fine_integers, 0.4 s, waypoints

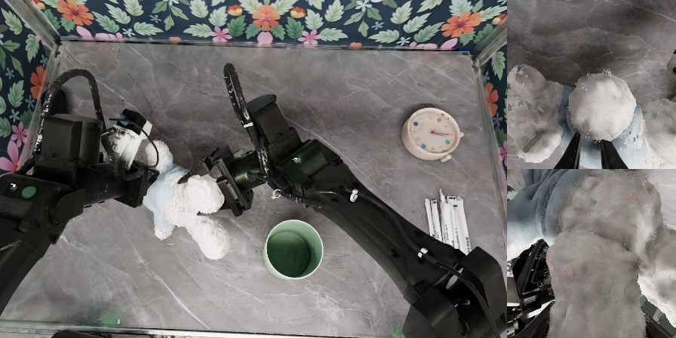R 288 111 196, -32 88 -36, -70 -48 -53, 65. L 334 206 168, 40 -33 -85, -36 -92 18, 21. Camera 156 0 762, 31 2 -95, 4 -100 -1
28810,11126,19565,-19429,6151,8615,6474,33404,20641,16768,27544,-4475,6794,2099

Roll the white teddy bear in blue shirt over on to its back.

28517,11323,19691,-19427,5933,8612,6028,33759,20543,17454,27390,-4485,7168,1564
